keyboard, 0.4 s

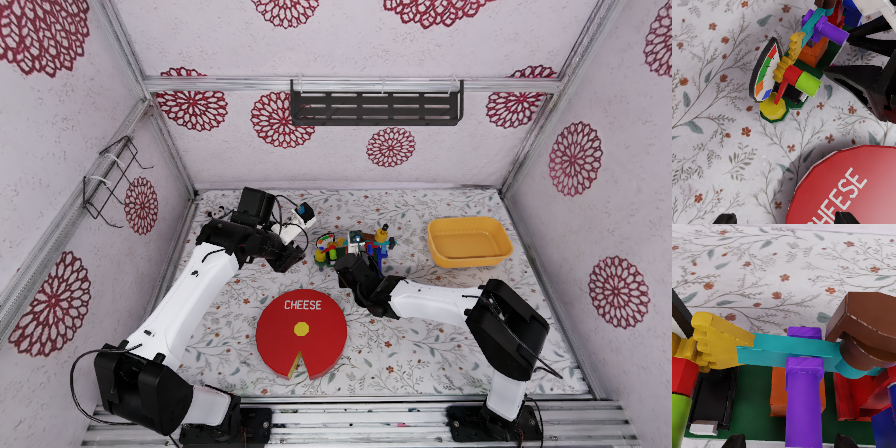R 50 768 505, -11 52 85, 99 0 13, 42. L -98 646 455, 41 79 45, 64 11 -76, 45. Camera 885, 0 77 64, 100 0 0

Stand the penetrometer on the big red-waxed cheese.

R> w1 L> r1
